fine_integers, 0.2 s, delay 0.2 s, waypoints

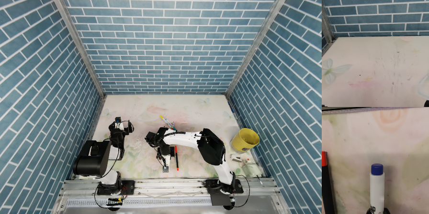R 145 12 34, -20 -16 -97, 3 99 -16, 10. L 369 318 116, 97 12 -19, 12 -99 -5, 90. Camera -129 68 877, 64 -2 -77, -1 -100 1
14495,1202,3354,-645,-29310,2387,1010,36871,31801,11564,-23379,-831,-19205,8960

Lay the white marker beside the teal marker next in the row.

13642,1275,2706,-303,-29283,2000,0,36877,31802,11578,-23373,-831,-19210,8960
